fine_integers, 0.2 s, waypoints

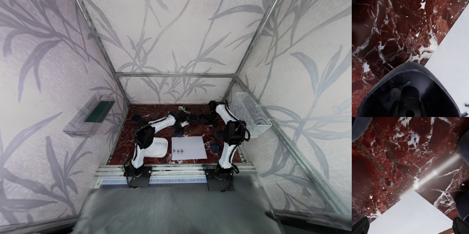R 374 -260 130, -4 6 -100, -66 -76 -2, 91. L 324 -3 94, 14 -18 -97, -79 -61 0, 25. Camera -140 32 867, 63 0 -78, 3 -100 2
37388,-26049,13038,-28989,10812,925,9066,32350,-251,9388,27121,-13413,3123,2500

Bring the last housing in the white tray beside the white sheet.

35973,-25899,12651,-28930,10680,2165,8984,35047,-5749,7616,24068,-17037,3715,1803
